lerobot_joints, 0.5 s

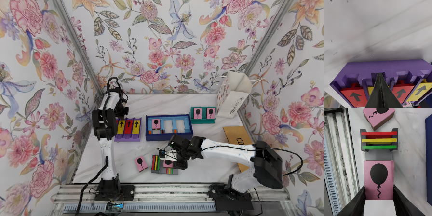R joints 61 87 56 -42 -8 -23, 133 -13 89, 2 32 -95, 100 -9 -1, 53. L joints 4 139 122 -76 1 5, 459 332 53, -4 -2 -100, -1 -100 2, 0. Camera -135 57 881, 64 0 -77, -1 -100 0
{"right_j1.pos": 61.3, "right_j2.pos": 87.4, "right_j3.pos": 56.4, "right_j4.pos": -41.8, "right_j5.pos": -7.5, "right_j6.pos": -22.8, "right_grip.pos": 57, "left_j1.pos": 3.9, "left_j2.pos": 138.8, "left_j3.pos": 122.1, "left_j4.pos": -75.7, "left_j5.pos": 1.3, "left_j6.pos": 4.7, "left_grip.pos": 0}

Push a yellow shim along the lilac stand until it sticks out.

{"right_j1.pos": 61.3, "right_j2.pos": 87.4, "right_j3.pos": 56.4, "right_j4.pos": -41.7, "right_j5.pos": -7.5, "right_j6.pos": -22.8, "right_grip.pos": 42, "left_j1.pos": 4.3, "left_j2.pos": 129.3, "left_j3.pos": 106.0, "left_j4.pos": -66.8, "left_j5.pos": 1.1, "left_j6.pos": 5.2, "left_grip.pos": 0}
